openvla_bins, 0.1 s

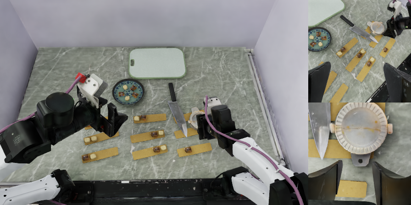R 211 111 998, -19 -17 97, 97 -18 16, 49. L -116 18 693, 65 -41 64, 75 50 -44, 88. Camera 955, 3 -52 -85

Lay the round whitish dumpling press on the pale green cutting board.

128 128 128 128 128 128 141 128 128 128 128 128 128 255
